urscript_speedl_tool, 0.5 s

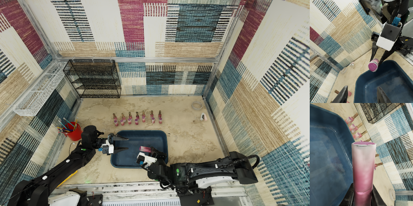R -6 738 297, -40 34 85, 42 -75 50, 24. L -141 678 307, 100 8 3, -3 64 -77, 45. Camera 911, 1 75 66, 100 -2 0

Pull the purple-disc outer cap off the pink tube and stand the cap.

speedl(in_tool([-0.019, 0.037, -0.053, -0.19, 0.29, -0.27]), a=5) # right
rq_move(255) # right
speedl(in_tool([0.038, 0.024, 0.094, -0.19, 0.37, 0.16]), a=5) # left
rq_move(134) # left
